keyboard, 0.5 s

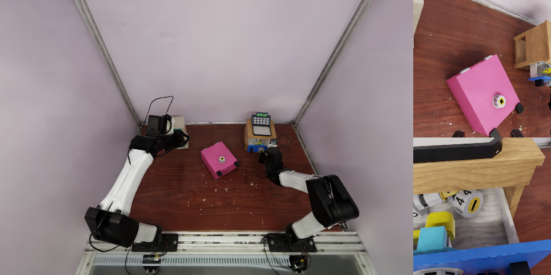R 333 772 539, 20 43 88, 98 0 -22, 0. L -114 584 480, 46 65 61, 83 -55 -4, 35. Camera 873, -1 77 64, 100 2 0

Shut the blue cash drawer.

R> d2 f1 w25
